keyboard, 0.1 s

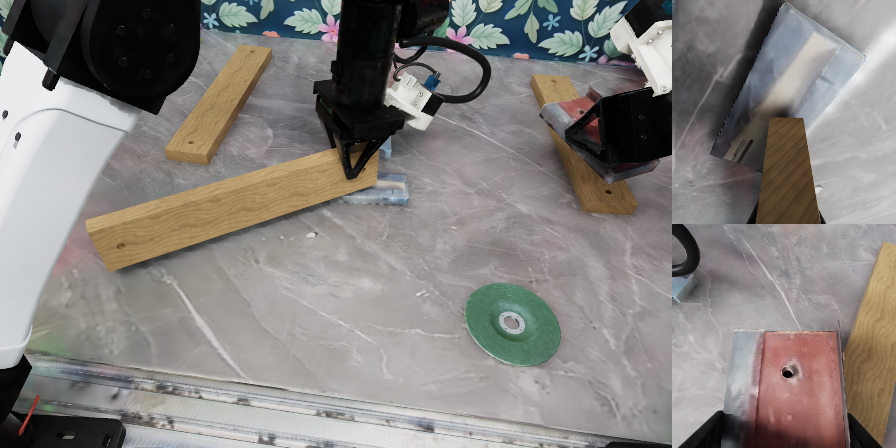R 301 289 425, -25 64 73, 94 -2 34, 62. L 23 355 435, -8 99 -6, 44 -2 -90, 19. Camera 419, 2 73 69, 100 -2 0

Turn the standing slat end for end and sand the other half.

R> x41 L> a12 w13 q8 x19
